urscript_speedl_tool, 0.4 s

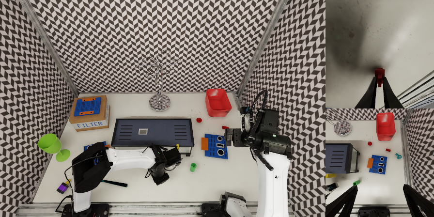R 306 620 358, -1 81 58, 100 0 1, 96. L -25 864 268, 0 100 0, 49 0 -87, 11. Camera 889, 0 78 63, 100 1 0

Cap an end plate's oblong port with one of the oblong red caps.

speedl(in_tool([0.000, 0.000, 0.000, 0.00, 0.00, 0.00]), a=5) # right
rq_move(0) # right
speedl(in_tool([0.001, 0.000, 0.000, 0.00, 0.00, -0.02]), a=5) # left
rq_move(255) # left
